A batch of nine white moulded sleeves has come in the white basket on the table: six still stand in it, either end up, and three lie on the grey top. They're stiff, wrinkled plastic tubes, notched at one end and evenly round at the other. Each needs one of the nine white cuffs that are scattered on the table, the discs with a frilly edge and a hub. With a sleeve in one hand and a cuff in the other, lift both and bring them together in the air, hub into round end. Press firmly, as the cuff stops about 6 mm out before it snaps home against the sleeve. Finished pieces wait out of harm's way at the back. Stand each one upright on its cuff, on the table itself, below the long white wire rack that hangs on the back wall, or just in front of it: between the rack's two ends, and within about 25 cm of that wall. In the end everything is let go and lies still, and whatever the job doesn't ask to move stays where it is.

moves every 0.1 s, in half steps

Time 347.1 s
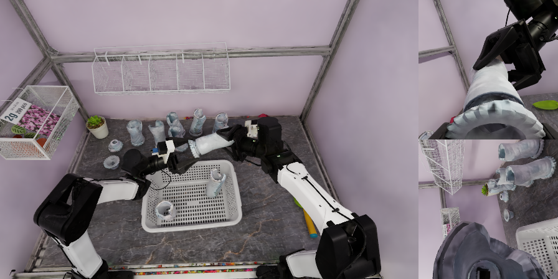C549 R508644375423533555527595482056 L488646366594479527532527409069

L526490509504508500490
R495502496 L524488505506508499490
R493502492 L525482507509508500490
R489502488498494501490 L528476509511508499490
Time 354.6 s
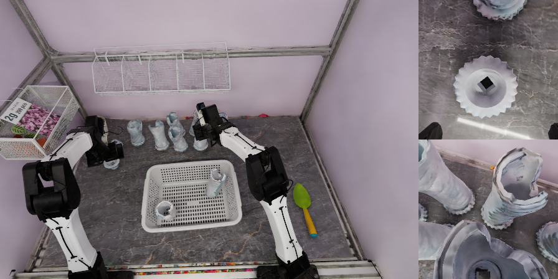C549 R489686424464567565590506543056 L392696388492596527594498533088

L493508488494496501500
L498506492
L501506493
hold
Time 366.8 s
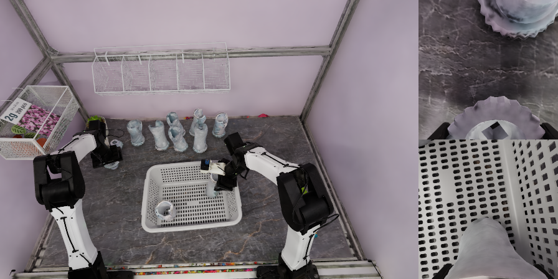C549 R506696361450587503507501600062 L388709394491596525593499536070

R497498506
R498498505
R498498505
R498498505
R498498505
R498498505
hold
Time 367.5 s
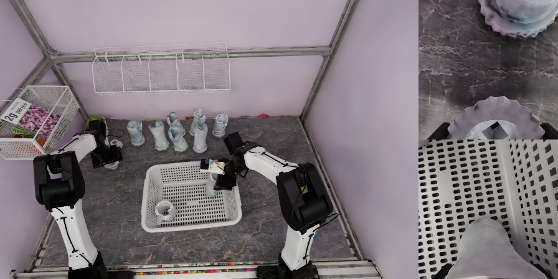C549 R505696362449586504507500600062 L388709394491596525593499536070

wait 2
R502498496
R502498496
R502498496
R502498496
R506488485494500497490 L503490494497498499490
R508476473490502494490 L506480487495498498490
R499436470489504497490 L517454490499498494490
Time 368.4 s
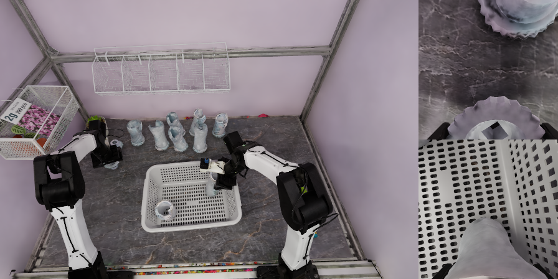C549 R505695362451587503507501600062 L388709394491596525593499536070

R492400465490506499490 L527428491504496491490
R478378482497516511490 L547410501516494484490
R473376492499524519490 L556394519531490478490
R474408499494536526490 L563396522538488474490
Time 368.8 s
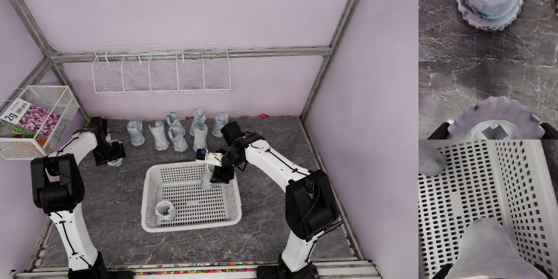C549 R502679362448585507513499599062 L396700394497595531593491537070

R474436503489542534490 L566412520536488470490
R474452503487546537490 L568424519536490470490
R474456503488546539490 L569426521535490469490
R473452506489546541490 L570420522538490469490
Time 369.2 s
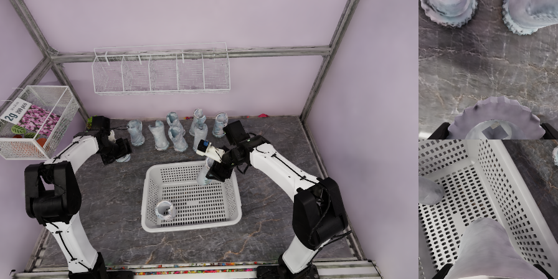C549 R499674363440579516534507594062 L407693394508590543589474537070

R471448510491546542490 L568412526540490468490
R471446510491546542490 L565410521540494468490
R474446510491546542490 L562412516540496468490
R474446510492546543490 L556414510539498467490
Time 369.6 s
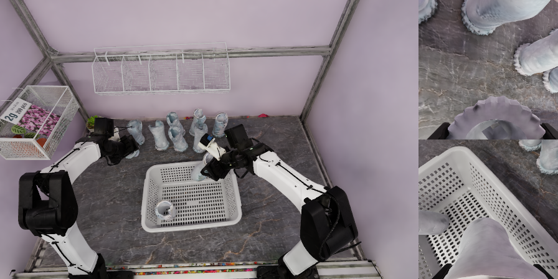C549 R496670363433570526552519584062 L418686394519581556583457534070

R475446512492546543490 L555414508539500467490
R475442512493540545490 L554412506540500466490
R472438516494536550490 L554410506541502467490
R472438516494532554490 L555408503540502466490
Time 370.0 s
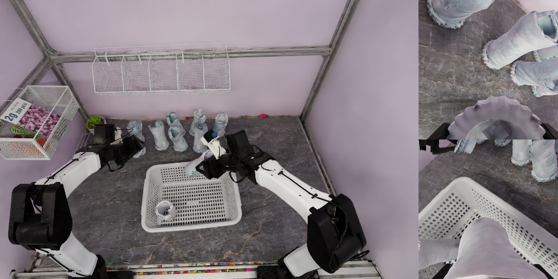C549 R493666363428560535562534571062 L426680391531569565576441527070

R474436515493528557490 L554406502540504466490
R473434513494526559490 L552408494538506465490
R473428513495524560490 L550410488537510463490
R473426509493522561490 L545412479534514462490
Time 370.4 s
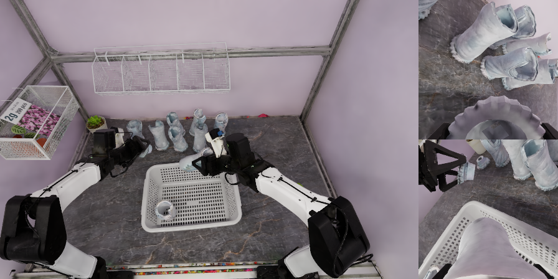C549 R489663365422546542562552559062 L434674388542556572566427518070

R473424506493520561490 L543412474534516462490
R473428501491514560490 L539412471532516463490
R474432499488508560490 L538410469531516462490
R476436498483502560490 L539412467531518462490
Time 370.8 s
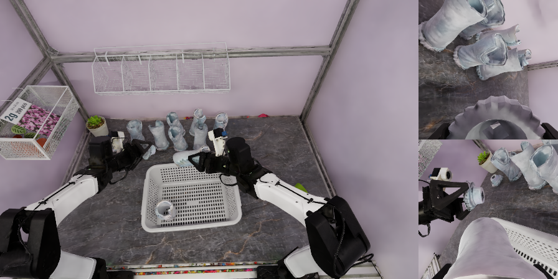C549 R486658365416531545552571548062 L440668382555541573554416507070

R476442498481496559490 L538416462528518461490
R476454498477494557490 L533424453522522462490
R480464497476494555490 L529428447515524462490
R484470495474492552490 L521428444512524461490
